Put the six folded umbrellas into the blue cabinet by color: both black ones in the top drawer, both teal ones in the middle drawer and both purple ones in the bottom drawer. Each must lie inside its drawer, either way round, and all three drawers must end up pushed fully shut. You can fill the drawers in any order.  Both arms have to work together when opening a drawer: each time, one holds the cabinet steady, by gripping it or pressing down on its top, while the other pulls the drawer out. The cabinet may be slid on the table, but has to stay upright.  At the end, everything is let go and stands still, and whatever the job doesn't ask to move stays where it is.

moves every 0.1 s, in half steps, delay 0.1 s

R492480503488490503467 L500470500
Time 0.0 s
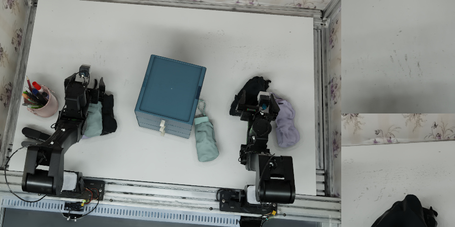C575 R577835363514521597599502485089 L427840381507550586598511486090

R484460506477480506467 L500438500
R475436511467472509483 L503416494500504500467
R467444509457466510500 L507404491500508500467
R454490501441462510500 L513436469488514501483
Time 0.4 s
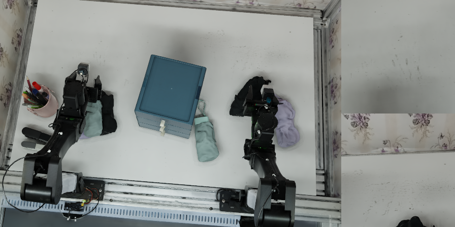C575 R576821366507523597600504492057 L427832380507550586598511486065

R445520492431460509500 L519472448476522502500
R435526491430460507500 L522488435472526503500
R431516493436460507500 L523490431470528503500
R427518495438460504500 L523482431472530503500
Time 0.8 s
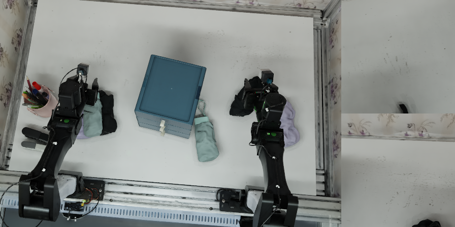C575 R570815369490545589599507508057 L429826374514557581597511476057

R419522492440460502500 L523478431474530505500
R438522484464444465500 L523478431474530505500
R462522478491424433500 L525478429474530505500
R483522476513408408500 L529478431475530507500
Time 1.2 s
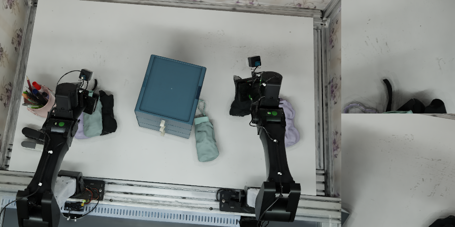C575 R561815371477564573596503527057 L432823364522567571592509463057

R490512485528396397500 L533478430475532507500
R491502493535390390500 L537476432477532508500
R492498497539388387500 L543476431477532508500
R492496499541386387500 L548476435477532508500
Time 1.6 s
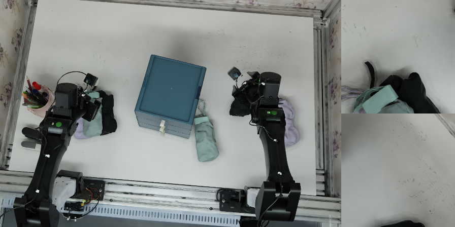C575 R560817369476568569564457564057 L436821356528576559586507450057

R492496499541386385500 L550476439477530508500
R472490505518404420500 L551478445477530510500
R453486513495424452500 L551484449475528513500
R435482517475442476500 L549486453475526515500
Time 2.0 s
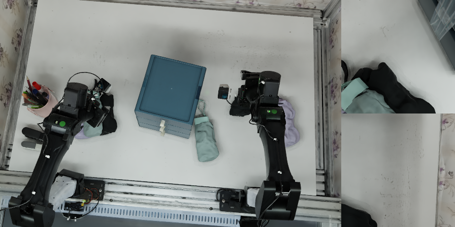C575 R559817370475570567500431572057 L445817348533582546577505436057

R428490505465452488500 L548484457477524514500
R427502491455458491500 L546484459480524516500
R428508483449460491500 L546484461480522518500
R430510481447462491500 L546484463480522518500
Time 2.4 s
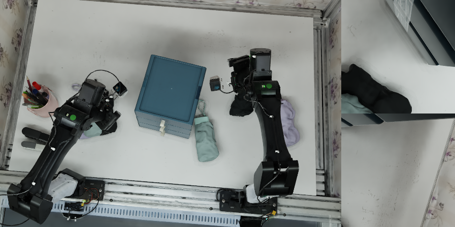C575 R549811378468579553476439576057 L454814343533589532565503424057

R431510475445464492500 L544482463482520520500
R435510471445466490500 L542484463482520520500
R436510466442466488500 L540484462482520520500
R442518446449474489500 L538492482486512516500
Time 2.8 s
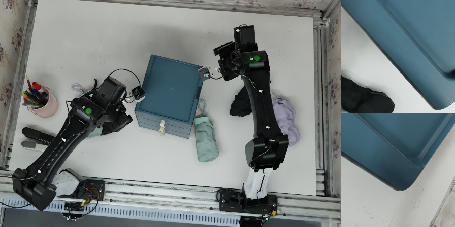C575 R538809383466588533460455579057 L464812339529593520554501416057

R450530425453484493500 L534502499491504511500
R458536406453492495500 L533508513495498507500
R458526422461496496500 L536508518496498504500
R455526436468500497500 L545504524
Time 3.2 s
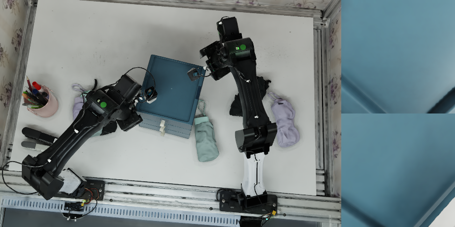C575 R529811379466593516450468581057 L471813339525596514549500413057

R452526443470502497500 L549504527
R458522440472498497500 L530498497502492500500
R457520430474494497500 L509494467502486500500
R448518421474488499500 L504494445504484496500
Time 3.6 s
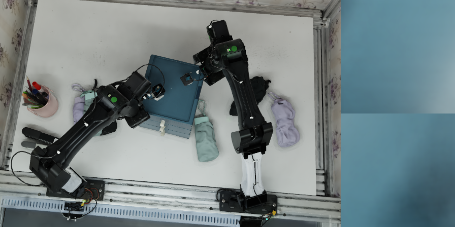C575 R525812374469595511449474582057 L475815341522597513551500414057

R438516406472482499500 L499494428501484494500
R435514392470478499500 L496490420499484494500
R438510386468476501500 L496490426499482492500
R444508381466476501500 L497490430501480492500
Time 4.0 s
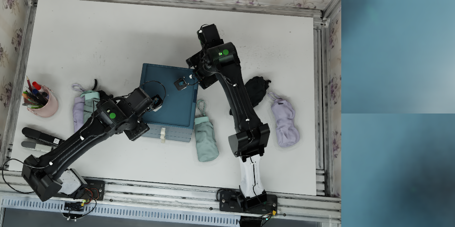C575 R520813371471595510445475580057 L473815330520597516557502418057

R445506377466474499500 L495490432501480494500
R445504375466474499500 L493490432501478494500
R447502373466474499500 L491492433502476496500
R460502387468478501500 L496494458501480494500
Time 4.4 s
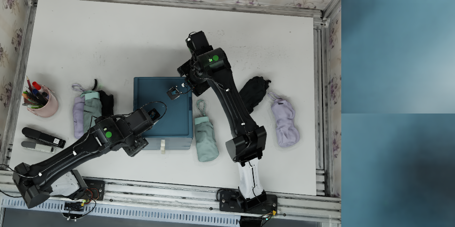C575 R513814364472596506438478576057 L472814318520597517563501422057

R465500389468480501500 L494494462502482496500
R469498395468482501500 L495496468504482496500
R469496395470482499500 L492498463504484498500
R474496400470484499500 L493496475502488498500
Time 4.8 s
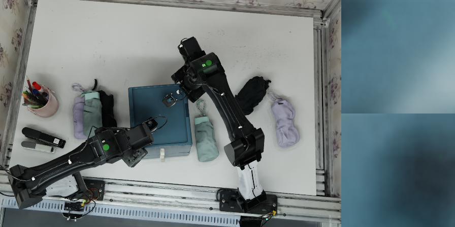C575 R510815359473596502434480572057 L471814311519596519568501426057

R476496404470484501500 L492496481502488498500
R480494408472486501500 L494496484504488498500
R480494408472486501500 L494496483504490498500
R480494408472486501500 L492496483504490498500
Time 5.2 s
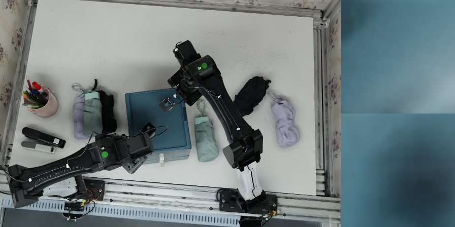C575 R507815355474596500431481570057 L471814306519596519571500429057

R481494409472486501500 L492496485504490498500
R481494411472486501500 L493496487504492498500
R481492411472486499500 L493498487504492500500
R485492415474488499500 L493498493504494500500
